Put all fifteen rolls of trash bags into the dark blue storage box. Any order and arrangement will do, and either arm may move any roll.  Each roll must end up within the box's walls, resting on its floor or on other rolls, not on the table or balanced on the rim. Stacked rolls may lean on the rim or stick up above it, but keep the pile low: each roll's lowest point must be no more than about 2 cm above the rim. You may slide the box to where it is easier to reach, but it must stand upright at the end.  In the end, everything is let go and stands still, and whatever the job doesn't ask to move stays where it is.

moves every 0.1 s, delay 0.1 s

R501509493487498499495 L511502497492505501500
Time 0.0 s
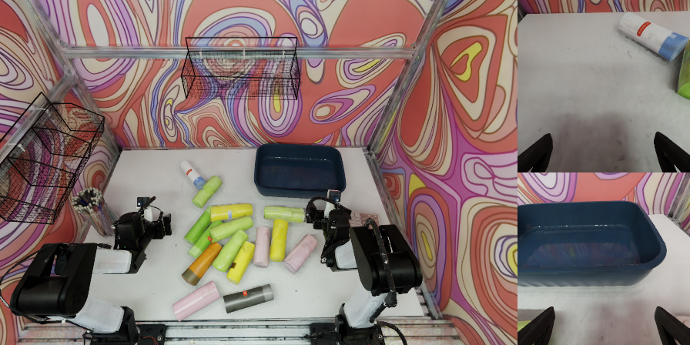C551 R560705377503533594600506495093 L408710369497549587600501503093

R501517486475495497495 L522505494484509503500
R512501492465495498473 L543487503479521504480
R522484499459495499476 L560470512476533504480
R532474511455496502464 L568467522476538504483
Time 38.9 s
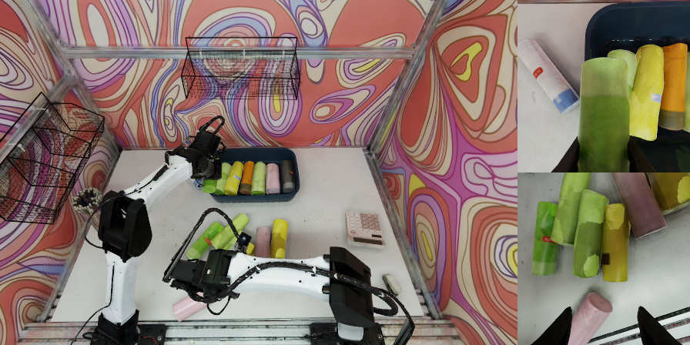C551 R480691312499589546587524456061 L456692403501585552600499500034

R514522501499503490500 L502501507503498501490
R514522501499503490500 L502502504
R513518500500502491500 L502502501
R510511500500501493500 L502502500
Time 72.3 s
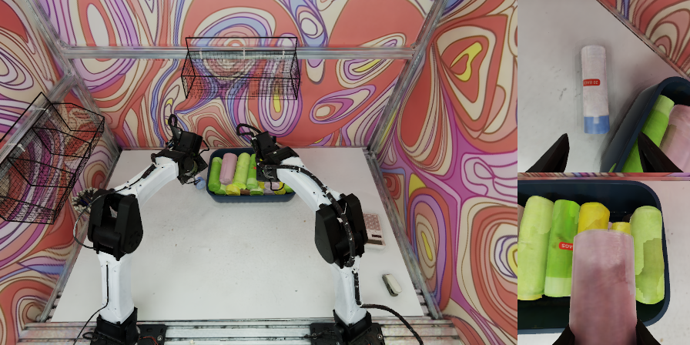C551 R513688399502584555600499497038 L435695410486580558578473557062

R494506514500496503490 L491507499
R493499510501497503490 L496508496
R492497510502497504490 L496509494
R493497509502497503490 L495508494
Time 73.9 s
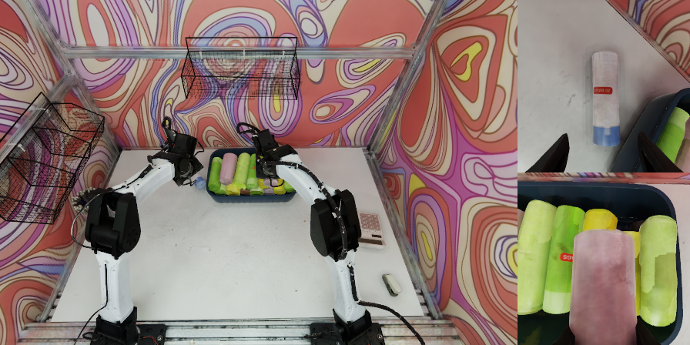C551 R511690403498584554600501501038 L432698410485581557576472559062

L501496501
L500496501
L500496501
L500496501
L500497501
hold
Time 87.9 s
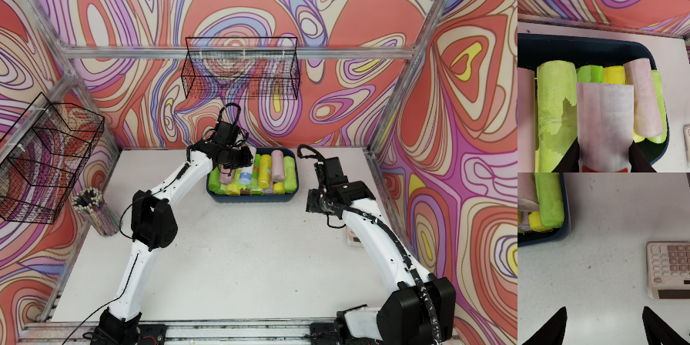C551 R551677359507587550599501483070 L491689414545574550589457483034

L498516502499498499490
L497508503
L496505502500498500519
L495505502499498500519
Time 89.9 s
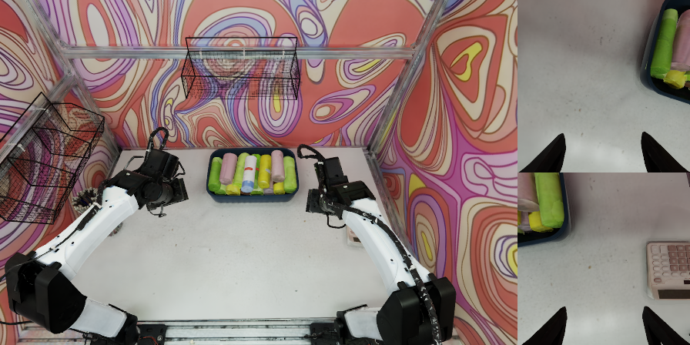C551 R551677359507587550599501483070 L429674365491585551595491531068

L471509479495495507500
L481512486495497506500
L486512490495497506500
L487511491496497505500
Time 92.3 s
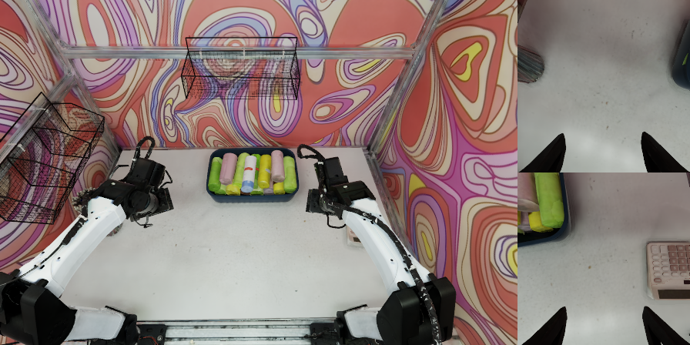C551 R551677359507587550599501483070 L419676358482586547593499536068

done
